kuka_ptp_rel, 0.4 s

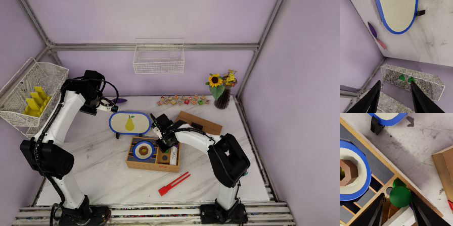R joints 39 103 73 -41 0 0, 305 -46 86, 24 20 -95, 63 -78 -1, 51. L joints -10 107 115 -76 -24 95, 423 297 268, 42 34 -84, -90 24 -36, 56. Camera -125 -61 881, 63 -2 -77, -2 -100 0

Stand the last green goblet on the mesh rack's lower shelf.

R: PTP_REL {A1 0.03, A2 0.37, A3 0.66, A4 -0.68, A5 -0.06, A6 0.06}
R: GRIP(51.8)
L: PTP_REL {A1 2.97, A2 -1.31, A3 15.07, A4 -6.98, A5 32.22, A6 -7.12}
L: GRIP(62.5)
